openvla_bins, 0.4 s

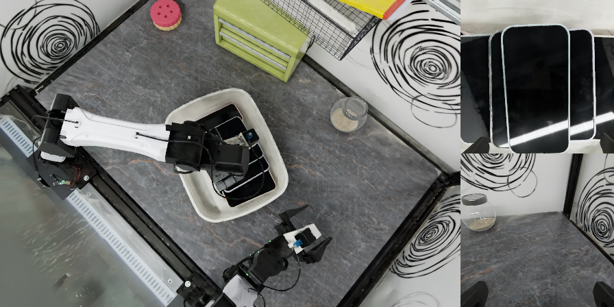R 217 179 764, 84 -49 24, 54 81 -22, 94. L -13 19 801, 28 7 96, 49 85 -21, 93. Camera 902, 0 -24 -97

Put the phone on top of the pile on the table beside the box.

128 128 128 128 128 128 255 140 127 149 127 128 127 253
